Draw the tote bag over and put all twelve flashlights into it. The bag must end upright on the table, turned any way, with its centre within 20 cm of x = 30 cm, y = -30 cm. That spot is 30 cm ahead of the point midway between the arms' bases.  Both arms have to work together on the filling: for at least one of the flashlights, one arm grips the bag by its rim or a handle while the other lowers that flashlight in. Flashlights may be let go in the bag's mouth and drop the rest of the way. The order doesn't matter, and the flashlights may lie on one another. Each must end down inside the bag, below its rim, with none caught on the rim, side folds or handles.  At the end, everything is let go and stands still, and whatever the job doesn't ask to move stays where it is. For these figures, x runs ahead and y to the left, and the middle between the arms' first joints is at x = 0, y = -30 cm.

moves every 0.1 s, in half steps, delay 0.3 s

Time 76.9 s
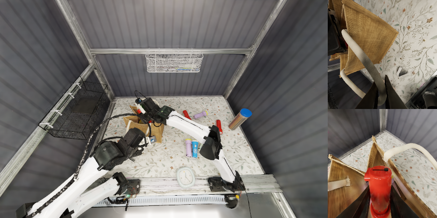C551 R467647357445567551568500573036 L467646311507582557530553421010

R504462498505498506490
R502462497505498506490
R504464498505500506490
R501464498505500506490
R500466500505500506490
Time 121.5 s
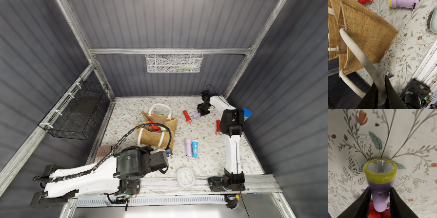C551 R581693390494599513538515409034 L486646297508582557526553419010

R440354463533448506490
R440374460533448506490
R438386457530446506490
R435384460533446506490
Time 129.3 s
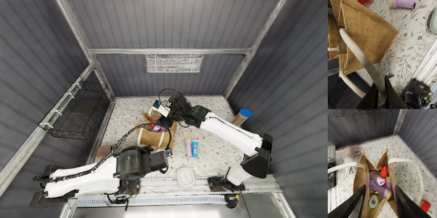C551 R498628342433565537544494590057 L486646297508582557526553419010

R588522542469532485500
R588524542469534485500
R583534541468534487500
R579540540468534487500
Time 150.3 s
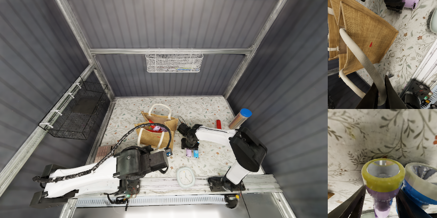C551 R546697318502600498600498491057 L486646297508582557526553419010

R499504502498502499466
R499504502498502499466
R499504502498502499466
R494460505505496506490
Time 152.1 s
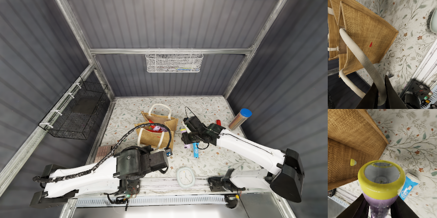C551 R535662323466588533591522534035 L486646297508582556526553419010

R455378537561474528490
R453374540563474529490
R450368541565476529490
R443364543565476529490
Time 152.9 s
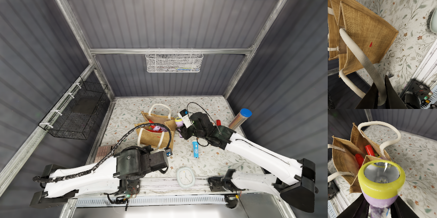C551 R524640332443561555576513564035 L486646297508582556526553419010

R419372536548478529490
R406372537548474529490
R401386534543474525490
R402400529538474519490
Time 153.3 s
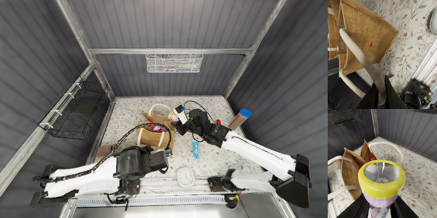C551 R515633339435549558569505572035 L486646297508582556526553419010

R405422524532476510490
R407442521527478504490
R425464513520482499490
R443478509517486497490
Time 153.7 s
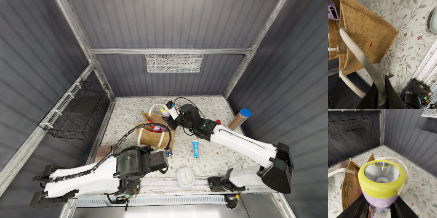C551 R501630345429543555561498580035 L486646297508582556526553419010

R458482505512488496490
R474472502512492501490
R482470502509494504490
R484464501511496508490
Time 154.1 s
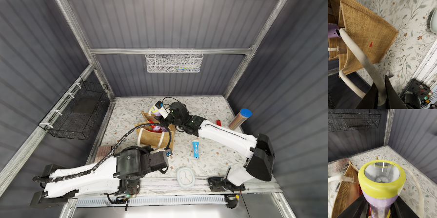C551 R491635347428547552554491584035 L486646297508582556526553419010

R483464500511496508490
R482468502511496508490
R483468503510496510490
R485466504510498510490
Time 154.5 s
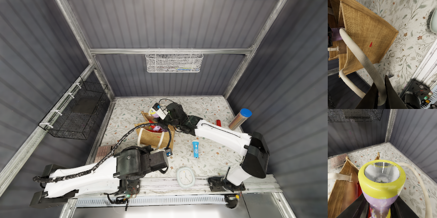C551 R490639347429550550552489585035 L486646297508582556526553419010

R485466504512498511490
R485468504512498511490
R486464502511498512490
R486460502511498512490
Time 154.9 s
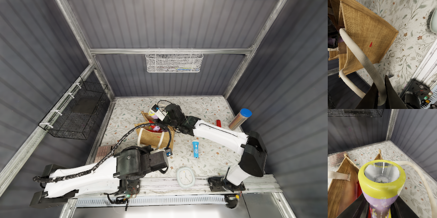C551 R489641347430552549551489585035 L486646297508582556526553419010

R488458504511498512490
R488458504511498512490
R488458504511498512490
R488456504511498512490
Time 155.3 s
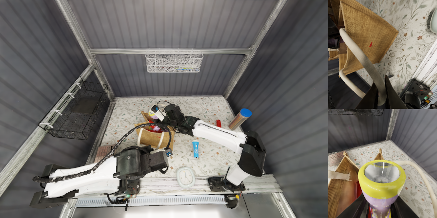C551 R489642347430552549551489585035 L486646297508582556526553419010

R489458502511498512490
R492464501509498511490
R494470501507500507490
R500478500504500505490
R501484498
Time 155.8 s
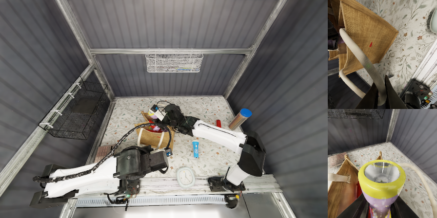C551 R487640347428548550551488585035 L486646297508582556526553419010

R503486500
R504486498
R503486500
R503488500
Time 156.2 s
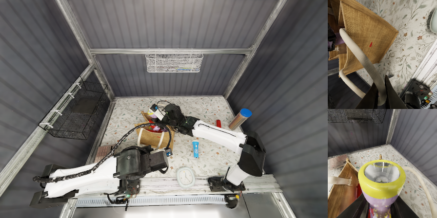C551 R487639347427547550551487585035 L486646297508582556526553419010

R503494500
hold
hold
hold
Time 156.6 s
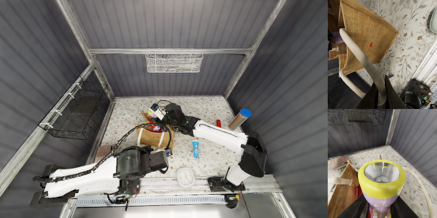C551 R487637347427546551551487585035 L486646297508582556526553419010

R502502501500500500523
R500502500500500500523
R500502500500500500521
R502504501
R499506502
R500506503
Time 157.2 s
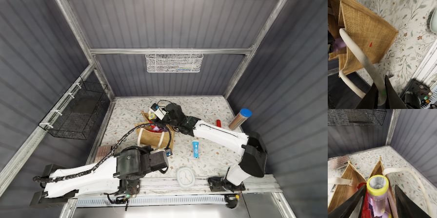C551 R487636347427545551551487585057 L486646297508582556526553419010

R500506500
R499506502
R500506500
R500506500
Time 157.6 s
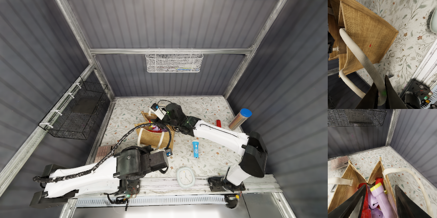C551 R487636347427545551551487585057 L486646297508582556526553419010

R500506500
R500506500
R500506500
R500506500
R500506500
R500506500
R500506500
R500506500
R500506500
R527488489487506494500
R551472479475510490500
R575468469463516486500
R588460461458520487500
R598476461453526487500
R603502460449528482500
R604522456446528479500
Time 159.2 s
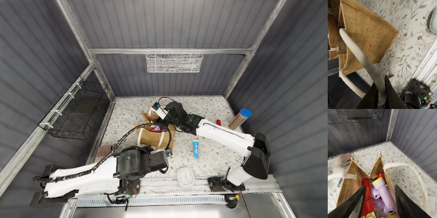C551 R493632344431554548554494584057 L486646297508582556526553419010

R605526454447530478500
R606526452449532479500
R605524451449532482500
R602532452452534481500
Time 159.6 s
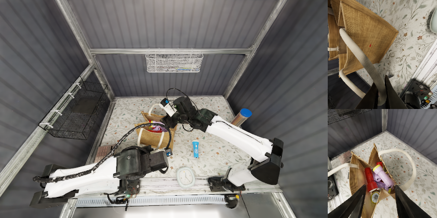C551 R507631339441568544565507576057 L486646297508582556526553419010

R599538452452534481500
R591546449454534482505
R589556450454534482505
R585566447454534482500
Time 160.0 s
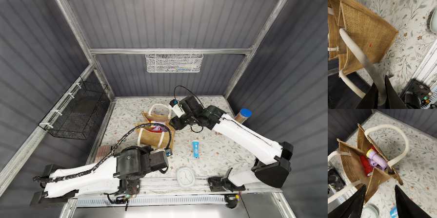C551 R520635335454581537576515563057 L486646297508582556526553419010

R581576447455534481500
R577578449455534481500
R574578449457536482500
R573576451459536481500
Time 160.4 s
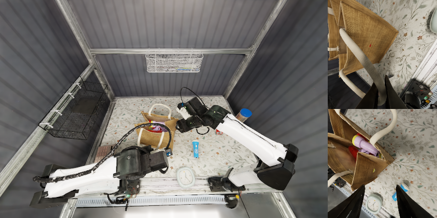C551 R531643330465589528586519546061 L486646297508582556526553419010

R570574451459536481500
R568574452461536483500
R566574454462538481500
R565578452460538480500
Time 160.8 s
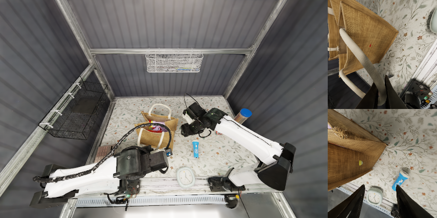C551 R540655326476596517594518528061 L486646297508582556526553419010

R561578455460538480500
R559578458460536480500
R553574459463534479500
R543562462468528483500
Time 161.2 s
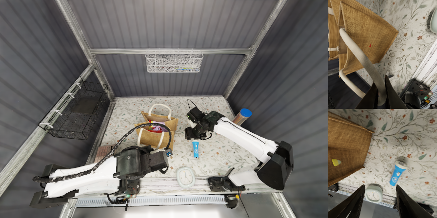C551 R548665322485599507599515509061 L486646297508582556526553419010

R532540468478520487500
R528534471479518488500
R527532472479516488500
R529534472478516487500
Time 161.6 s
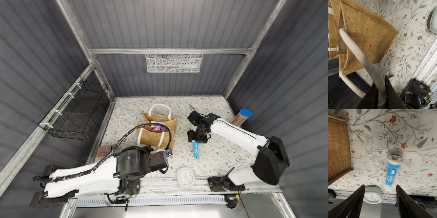C551 R553674320491600497599508494061 L486646297508582556526553419010

R531532470479514488500
R529528469478514490500
R526526469480512491500
R526526469481512489500
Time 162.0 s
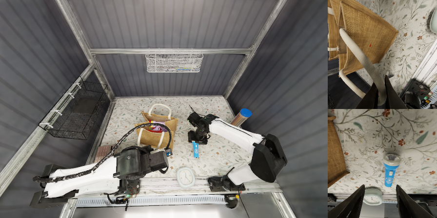C551 R554677319494600494599506488061 L486646297508582556526553419010

R526526469481512489500
R523522470481510489500
R522516472482508490500
R519512472484506491500
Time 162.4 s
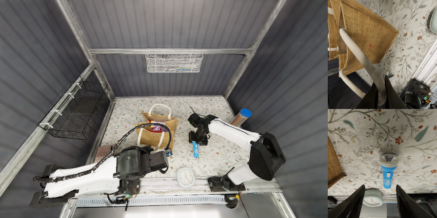C551 R556680319495599491599504484061 L486646297508582556526553419010

R519510472484504491500
R519510472486504492500
R519510472486504492500
R519508472486504492500
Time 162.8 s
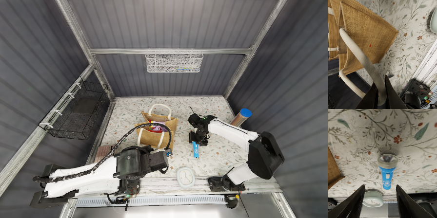C551 R556681319495599490598503482061 L486646297508582556526553419010

R513504478487502494500
R509502484491502496500
R504500491
R502498497
hold
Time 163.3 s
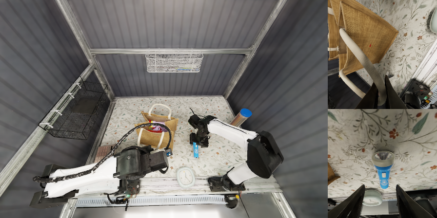C551 R558682316498599485598499481061 L486646297508582556526553419010

hold
hold
hold
R503518502502492501500
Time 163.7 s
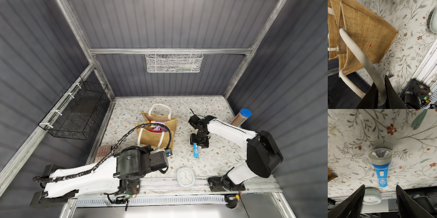C551 R559682315498599483598498480061 L486646297508582556526553419010

R508538503502484501500
R506558502502484501500
R500570507504488501500
R495564514508490503500
R492556519511492505500
R487542525511494505500
